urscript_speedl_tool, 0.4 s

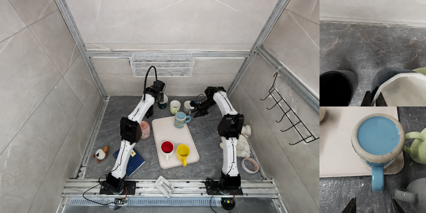R 255 762 563, -61 79 -10, -16 0 99, 42. L -17 723 675, 4 81 59, 100 -7 2, 8. Camera 891, 0 77 64, 100 0 0

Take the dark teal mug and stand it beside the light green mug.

speedl(in_tool([0.000, 0.002, -0.001, 0.00, 0.00, -0.01]), a=5) # right
rq_move(140) # right
speedl(in_tool([0.008, 0.001, -0.008, -0.02, 0.03, -0.02]), a=5) # left
rq_move(255) # left
